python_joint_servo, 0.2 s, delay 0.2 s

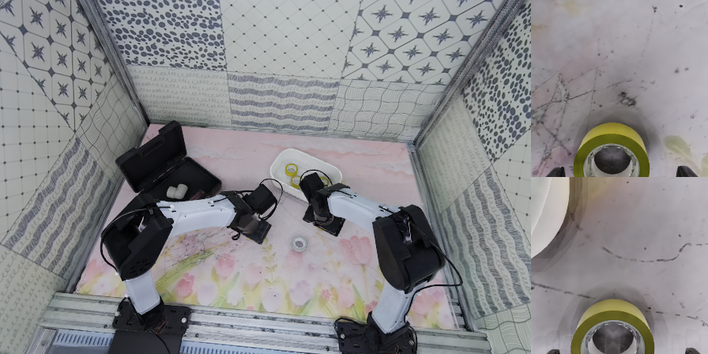R joints 28 105 66 -43 16 55, 323 -175 30, 22 -18 -96, -46 -89 6, 65. L joints -46 102 64 -35 -7 -18, 276 54 39, 26 -12 -96, -44 -90 -1, 67. Camera -106 -6 886, 57 4 -82, 9 -100 1
right.servo_j([0.491, 1.836, 1.143, -0.757, 0.285, 0.960])
right.gripper.move(0.065)
left.servo_j([-0.808, 1.779, 1.111, -0.616, -0.127, -0.318])
left.gripper.move(0.067)

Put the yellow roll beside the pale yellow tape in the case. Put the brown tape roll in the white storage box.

right.servo_j([0.477, 1.831, 1.089, -0.655, 0.271, 0.938])
right.gripper.move(0.056)
left.servo_j([-0.797, 1.794, 1.040, -0.510, -0.123, -0.303])
left.gripper.move(0.056)
